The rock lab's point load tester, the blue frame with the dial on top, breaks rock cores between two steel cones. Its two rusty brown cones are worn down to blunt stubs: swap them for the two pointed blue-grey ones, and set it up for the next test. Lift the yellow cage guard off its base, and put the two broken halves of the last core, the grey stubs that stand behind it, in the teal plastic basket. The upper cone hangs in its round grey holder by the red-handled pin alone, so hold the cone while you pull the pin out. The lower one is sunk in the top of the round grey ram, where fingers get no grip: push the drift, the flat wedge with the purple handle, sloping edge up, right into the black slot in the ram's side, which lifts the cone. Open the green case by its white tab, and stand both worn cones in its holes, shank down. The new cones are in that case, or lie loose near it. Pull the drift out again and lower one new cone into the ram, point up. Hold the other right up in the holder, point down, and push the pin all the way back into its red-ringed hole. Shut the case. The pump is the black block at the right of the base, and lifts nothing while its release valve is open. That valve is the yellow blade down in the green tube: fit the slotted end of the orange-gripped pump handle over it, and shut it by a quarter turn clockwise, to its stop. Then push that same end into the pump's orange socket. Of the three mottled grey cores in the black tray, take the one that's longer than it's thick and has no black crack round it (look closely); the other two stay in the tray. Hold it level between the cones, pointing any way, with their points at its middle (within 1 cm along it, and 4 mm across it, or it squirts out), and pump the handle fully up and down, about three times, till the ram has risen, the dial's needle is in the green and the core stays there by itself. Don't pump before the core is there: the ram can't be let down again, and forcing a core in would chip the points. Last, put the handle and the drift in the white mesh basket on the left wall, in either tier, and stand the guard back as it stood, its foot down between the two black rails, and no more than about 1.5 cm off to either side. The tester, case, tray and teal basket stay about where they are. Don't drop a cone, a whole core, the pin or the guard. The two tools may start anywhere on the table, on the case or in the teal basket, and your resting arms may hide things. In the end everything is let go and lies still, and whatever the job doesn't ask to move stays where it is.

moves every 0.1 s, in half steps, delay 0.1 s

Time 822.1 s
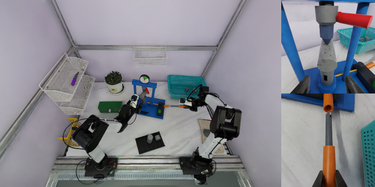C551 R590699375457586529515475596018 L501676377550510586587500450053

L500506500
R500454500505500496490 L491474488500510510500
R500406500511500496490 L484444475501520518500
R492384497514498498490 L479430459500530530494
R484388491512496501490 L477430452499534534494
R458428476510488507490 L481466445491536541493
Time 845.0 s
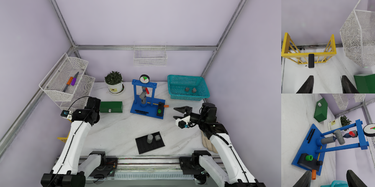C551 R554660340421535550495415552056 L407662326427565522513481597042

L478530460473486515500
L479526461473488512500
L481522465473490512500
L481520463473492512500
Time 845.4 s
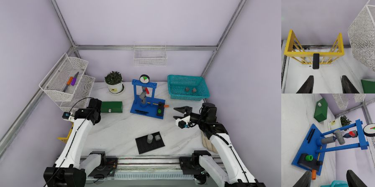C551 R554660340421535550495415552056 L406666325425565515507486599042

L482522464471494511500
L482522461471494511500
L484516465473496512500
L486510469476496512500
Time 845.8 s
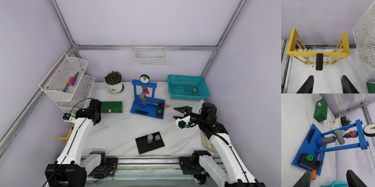C551 R554660340421535550495415552056 L405669323425565511505490599042

L486504472479498511500
L486504472479498511500
L486502472480498510500
L486502472480498510500
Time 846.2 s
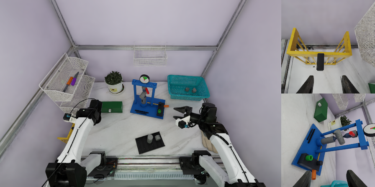C551 R554660340421535550495415552056 L405670323424564509504491599042

L489502474481498508500
L493502482485500506500
L496500489490500503500
L499500494
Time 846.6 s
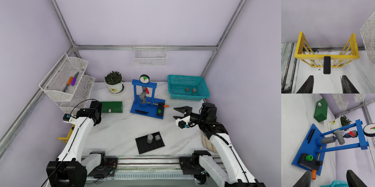C551 R554660340421535550495415552056 L403670320422562504503498600042

hold
hold
hold
hold
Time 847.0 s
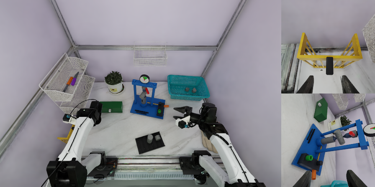C551 R554660340421535550495415552056 L403670319421562503503500600042

L492504501507502500500
L480508500512502501500
L473518502512502501500
L473520512512504501500
L483516522509506502500
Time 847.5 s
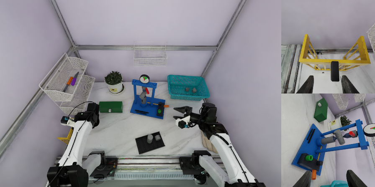C551 R554660340421535550495415552056 L400672317421561502502499600042

L487518523509506502500
L490514523510504500500
L488516519510502500500
L489512517510502500500
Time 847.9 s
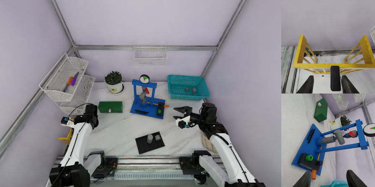C551 R554660340421535550495415552056 L398676317420560503503500600042

L494514518507502498500
L497514518502502497500
L500516520501502496500
L501516516499502494500
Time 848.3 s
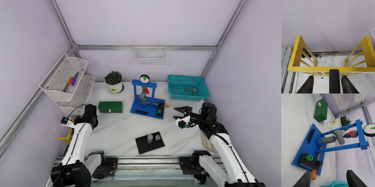C551 R554660340421535550495415552056 L396678318420560502504501600042

L502510514
L501506511505502496500
L503504512507502498500
L503504512508502496500
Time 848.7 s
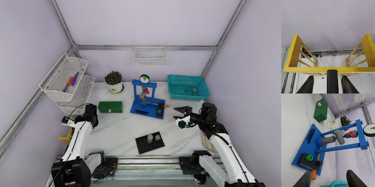C551 R554660340421535550495415552056 L396679319420560501504504600042

L503504510508502496500
L503506510505502496500
L502504507
L502502504
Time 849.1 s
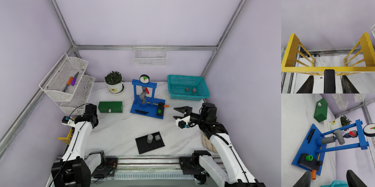C551 R554660340421535550495415552056 L396679320421561502505502600042

hold
hold
hold
hold
